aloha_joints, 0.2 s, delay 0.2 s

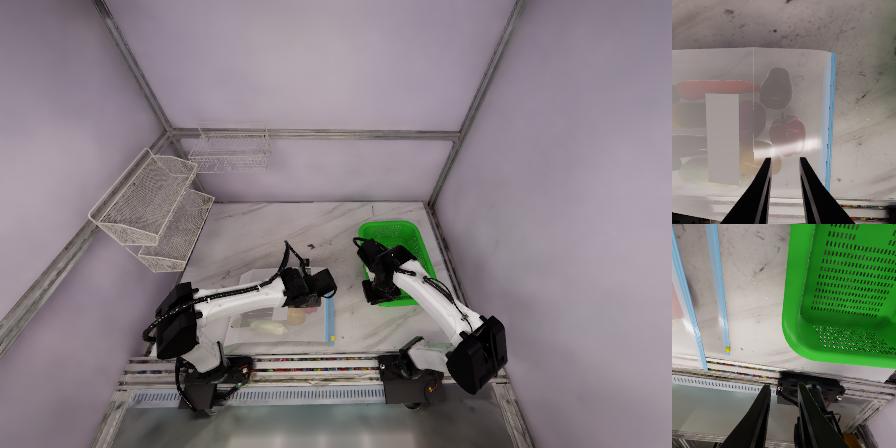R joints 30 73 63 -80 -1 20, 168 -197 162, -1 1 -100, 19 -98 -1, 28. L joints -64 95 72 -57 -20 -64, 198 32 122, 37 1 -93, 2 -100 -1, 26. Camera -122 -47 911, 63 -3 -78, -2 -100 2
[-1.117, 1.661, 1.251, -1.002, -0.351, -1.115, 0.28, 0.519, 1.267, 1.107, -1.391, -0.012, 0.341, 0.30]

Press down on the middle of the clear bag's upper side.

[-0.925, 1.352, 0.913, -0.776, -0.102, -0.944, 0.04, 0.811, 1.244, 1.026, -1.273, -0.070, 0.733, 0.29]
